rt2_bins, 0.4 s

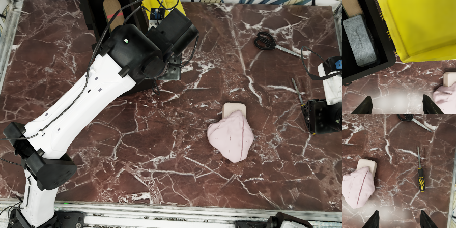R 278 -348 245, 49 8 -87, 19 -98 2, 52. L 373 13 243, 47 -2 -88, -1 -100 2, 63. Camera 18 -37 891, 34 2 -94, 5 -100 -1

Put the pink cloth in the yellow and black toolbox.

0 129 123 129 127 129 129 117 86 66 91 134 124 117 88
